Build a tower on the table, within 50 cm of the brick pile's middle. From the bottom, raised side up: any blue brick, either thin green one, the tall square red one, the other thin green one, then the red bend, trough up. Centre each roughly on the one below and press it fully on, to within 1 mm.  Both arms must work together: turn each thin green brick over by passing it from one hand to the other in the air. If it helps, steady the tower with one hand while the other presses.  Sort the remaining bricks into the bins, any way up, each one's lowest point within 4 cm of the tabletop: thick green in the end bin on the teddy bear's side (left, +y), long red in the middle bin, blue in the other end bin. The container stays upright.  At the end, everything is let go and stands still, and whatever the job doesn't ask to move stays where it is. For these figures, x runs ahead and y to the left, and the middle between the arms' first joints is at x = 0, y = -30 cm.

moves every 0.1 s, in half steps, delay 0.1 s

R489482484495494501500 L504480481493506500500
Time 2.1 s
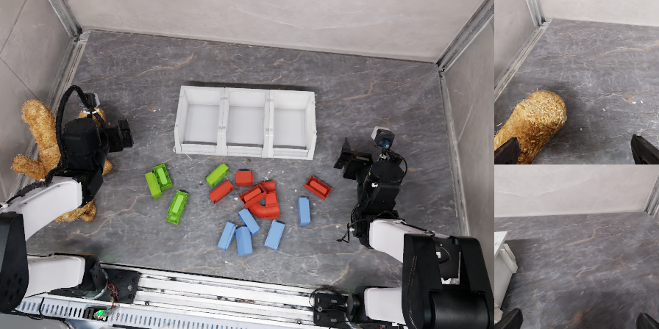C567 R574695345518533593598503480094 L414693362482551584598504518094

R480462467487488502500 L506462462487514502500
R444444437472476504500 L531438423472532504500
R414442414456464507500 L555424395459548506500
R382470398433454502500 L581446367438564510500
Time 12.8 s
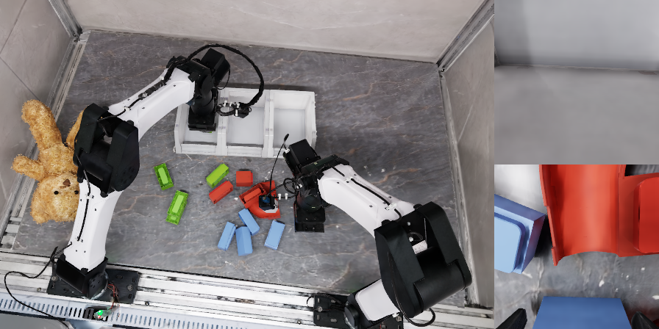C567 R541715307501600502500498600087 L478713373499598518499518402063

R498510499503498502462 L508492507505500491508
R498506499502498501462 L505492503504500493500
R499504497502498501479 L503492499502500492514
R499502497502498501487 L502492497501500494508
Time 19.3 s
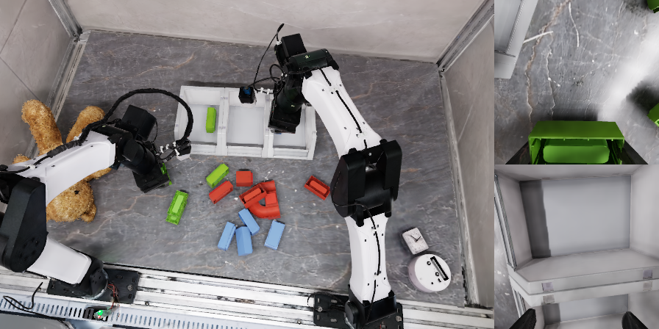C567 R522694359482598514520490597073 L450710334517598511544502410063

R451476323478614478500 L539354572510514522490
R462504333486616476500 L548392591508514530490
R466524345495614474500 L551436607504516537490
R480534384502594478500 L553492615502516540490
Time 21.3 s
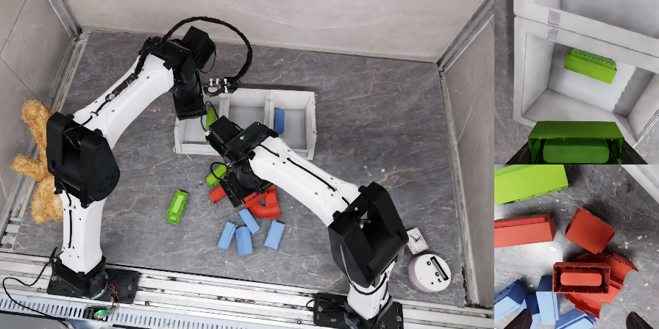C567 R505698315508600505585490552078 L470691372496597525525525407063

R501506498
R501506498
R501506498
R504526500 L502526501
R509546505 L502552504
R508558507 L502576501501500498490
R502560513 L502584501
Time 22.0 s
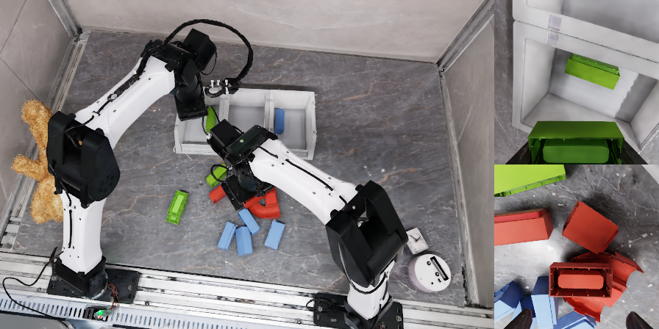C567 R507702314510599504585490552078 L471695373496597526525526407063

R495548516 L502570504
R490538517504500505500 L507550511506500497490
R491526515504500505500 L506536510
R492520514504500505500 L502532504
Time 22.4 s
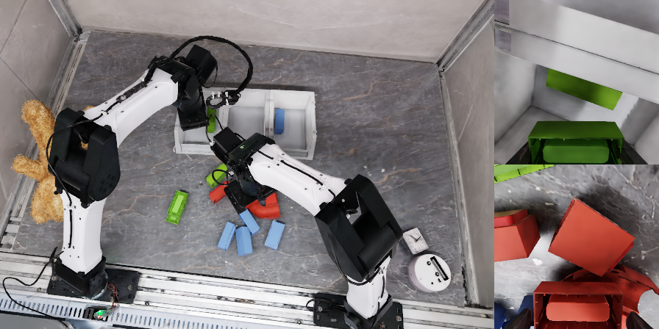C567 R508710315511599503585489552078 L471704373496597526525526407063

R494514510 L500526500500500500508
R495508509 L499522497
R496504507501500503471 L497518494496500502514
R497502505501500503471 L495516492496500502508
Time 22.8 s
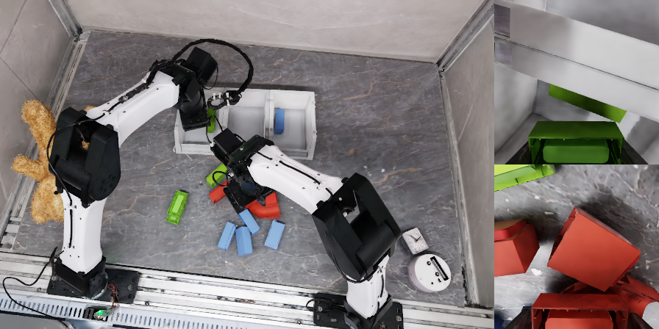C567 R507712316510599504585490552072 L472706374498596528525528407065

R498500503501500503484 L495500492
R498498503501500503487 L493484491
R498480503501500503487 L495456492
R498462503501500503487 L497426494
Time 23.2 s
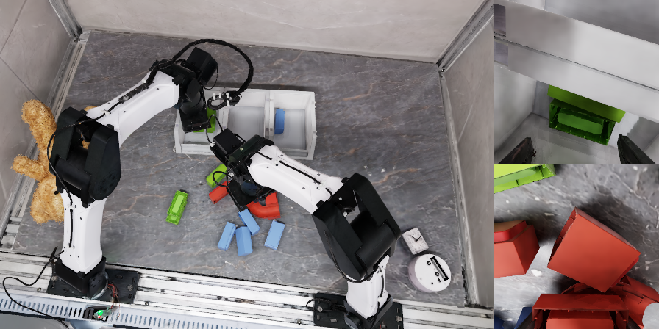C567 R507712316510599504585490552063 L471705374497596527525527407072

R496428519501492505490 L472406472502476492500
R491394534501486510490 L446404442505454484500
R483384576507464520490 L415412401505422473500
R480390600510444527490 L403410389512398460500
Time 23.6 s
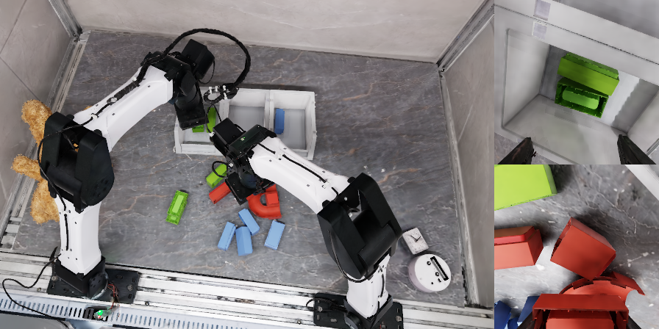C567 R506704320507600506584491554063 L469696369497596527535527410072

R479416618515420530490 L397420395520382451500
R475440625520406528490 L400436406523374446500
R466460629531394526490 L406448407522374443500
R458464633540390526490 L407452406520378442500
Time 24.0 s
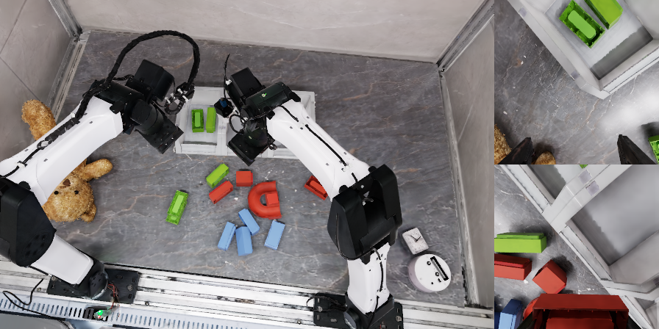C567 R506690341490598517564494576063 L451686350498595532579521442072

R451470638547396523490 L420456423517402452500
R447474645552404522490 L436460439513426461500
R452488616545424518490 L467476466508454475500
R460502583535442511490 L483496478500474484500
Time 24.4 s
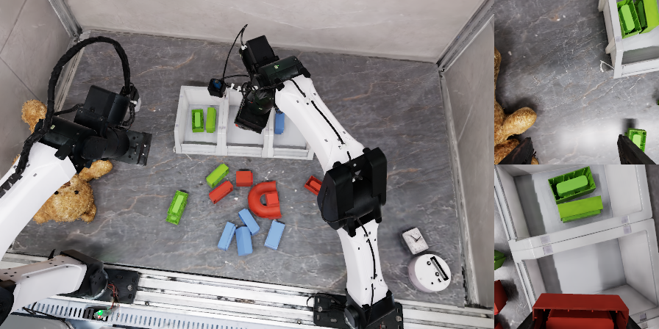C567 R503690363472592527527481594063 L438678338501591541599506485072

R467498543523462509490 L494504487496486491500
R471486525515474509490 L493502491497490494500
R476478514512484512490 L493502491499492495500
R477474512509488512490 L492500493499494497500
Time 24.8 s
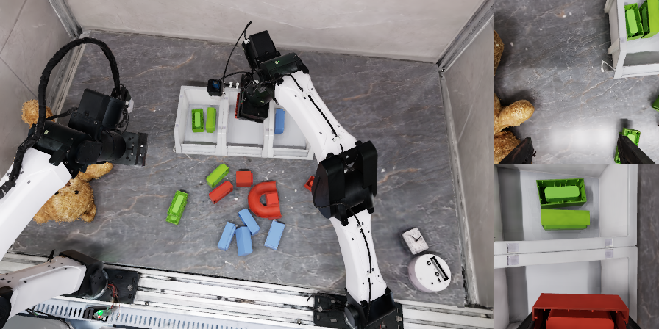C567 R502693370467590529511473596063 L437678337501591541600502491072

R479478508507492511490 L494500494
R480478507506494510490 L496498495
R484480507507496509490 L498496496
R487484506505496508490 L498496496
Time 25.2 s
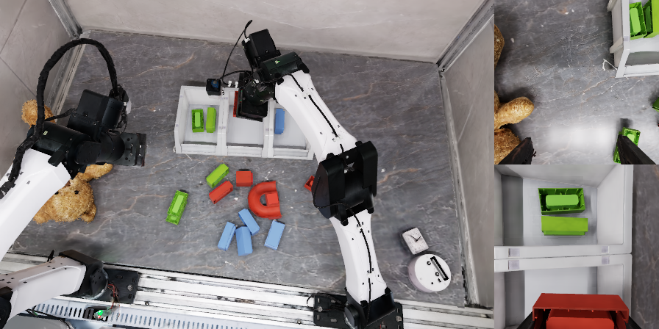C567 R501692371463588530508471595063 L437678337501591541600501494072

R494490503
R497494501
R500494500
R500496500
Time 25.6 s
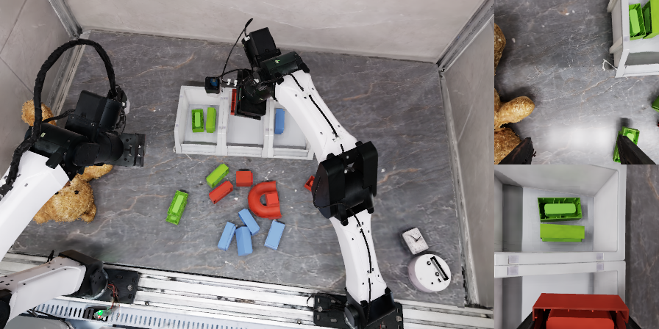C567 R500691371461587530508470595063 L436678336502591541600501494072

R502496501
R502496501
hold
hold
hold
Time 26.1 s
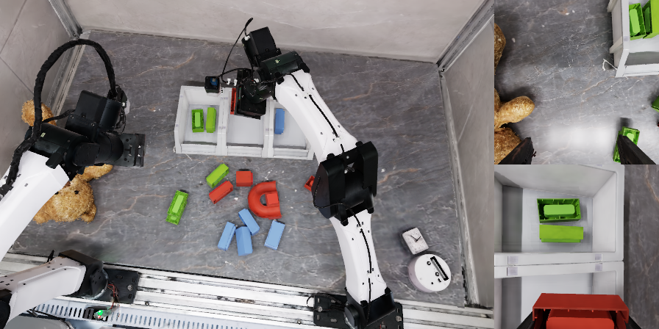C567 R499690371460587531508470595063 L436678336502591541600501494072

hold
R497516501504502493490
R493534500510502487490
R494562503511502486490
R495578501514502485490
R493564508515502490490
R496552514516502496490
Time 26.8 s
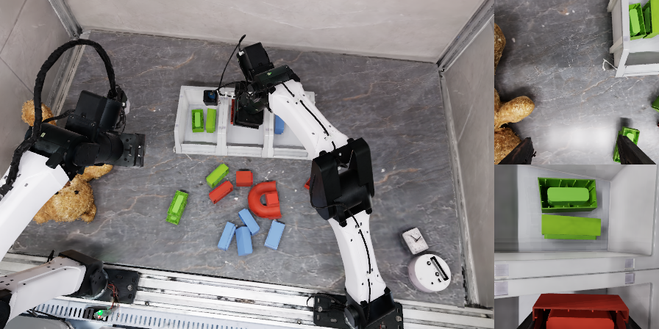C567 R499703370466589530506470595063 L436678336502591541600501494072

R498530520516502500490
R499524518514502499490
R501516514512502500490
R501512510508502498490
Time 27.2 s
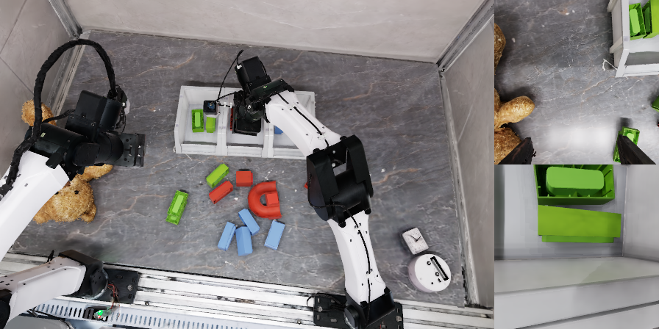C567 R498711371466588534506466594063 L436678336502591541600501494072

R504510505506502497507
R505508503
R505510499502502497514
R506506497500502496507
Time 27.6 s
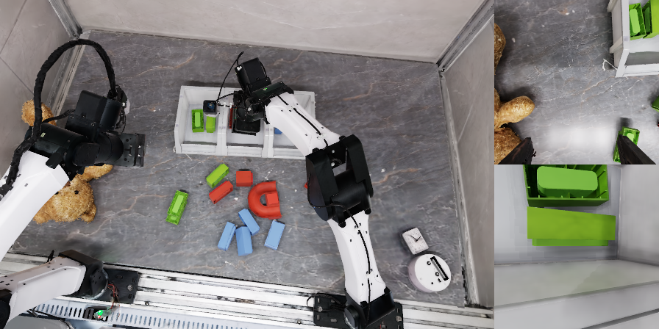C567 R498711372465587536506464593065 L436678336502591541600501494072

R506492497
R508476495
R508448495
R505418496
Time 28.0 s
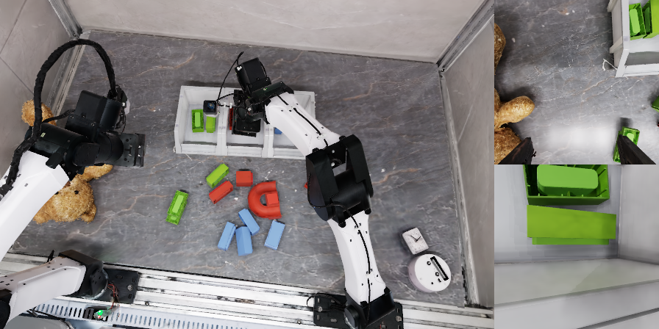C567 R498711372466587536506464593071 L436678336502591541600501494072

R504394498
R507384492
R505402445491504495500
R504426398482508494500
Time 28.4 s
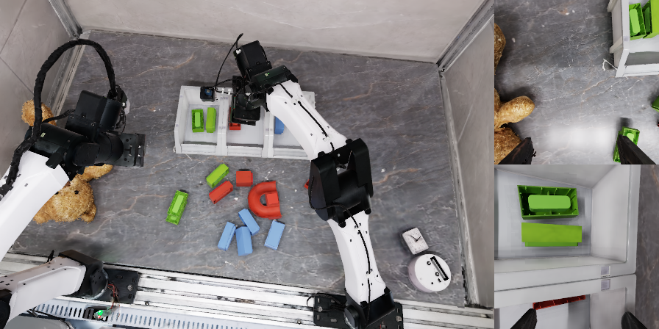C567 R497697374465586538507462592071 L436678336502591541600501494072

R500462347470512492500
R492480321462518489500
R491498318460524486509
R496508321459530483509
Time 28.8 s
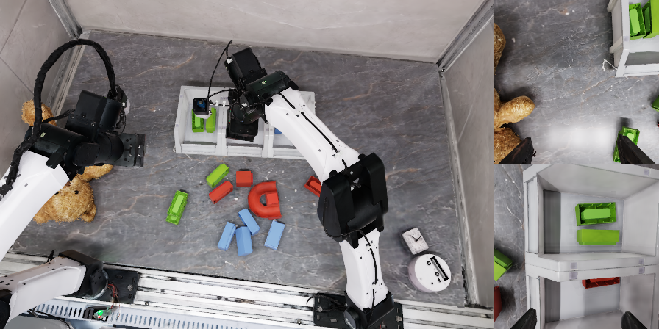C567 R495689353468591528508473596072 L436678336502591541600501494072

R504522321460536477510
R509524324462538473505
R511528325469540470500
R511532328475540467500
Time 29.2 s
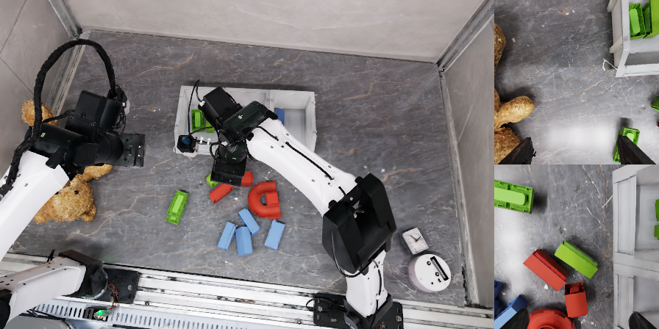C567 R491692325480597513516490598083 L436678336502591541600501494072

R513540336482538468500
R513546345486536469500
R516546382492532474500
R518540418498528480500
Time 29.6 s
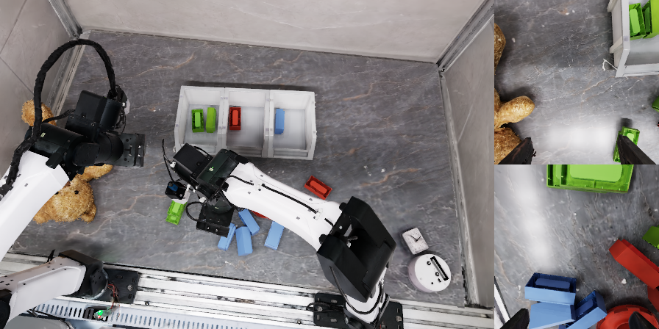C567 R488699298495600503526498597083 L436678336502591541600501494072

R518522462503522488500
R517506491506518494500
R511494504506512497500
R511492504505508499500
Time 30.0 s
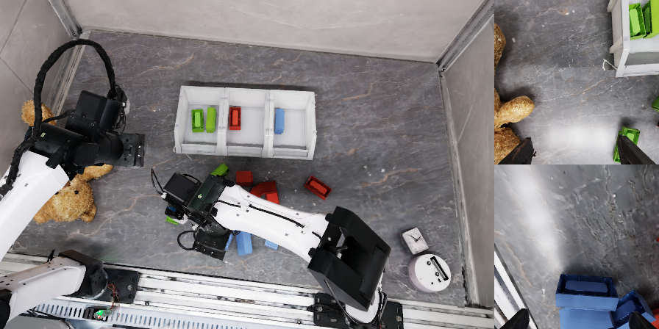C567 R488704290501600501533499595083 L436678336502591541600501494072

R515492502505506496500
R515492502505504496500
R513494501
R512498500
